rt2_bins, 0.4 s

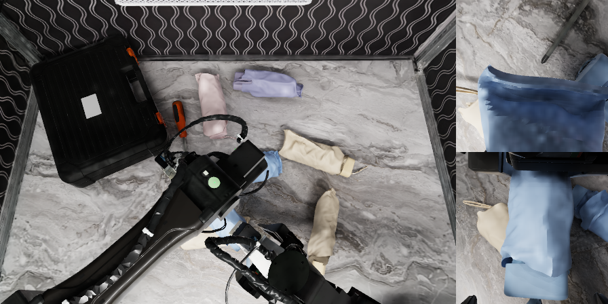R 213 -43 172, 46 52 -72, 75 -66 0, 78. L 309 58 141, 16 20 -97, 74 -68 -1, 55. Camera 205 -3 754, 32 0 -95, 0 -100 0

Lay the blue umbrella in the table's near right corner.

0 133 134 119 127 129 128 43 128 128 128 128 128 128 214
